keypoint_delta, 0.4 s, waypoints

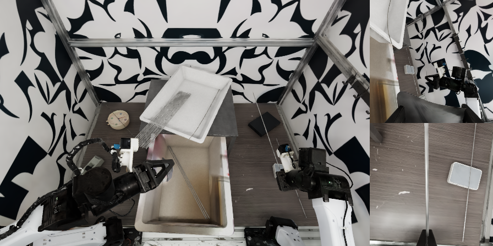R 372 689 282, 4 89 46, 98 -12 15, 2. L -47 495 231, 80 17 57, 38 -89 -26, 61. Camera 903, 1 79 61, 100 -1 0

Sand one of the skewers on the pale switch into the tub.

R445467483479488517471491516 L500500500498504501501496499
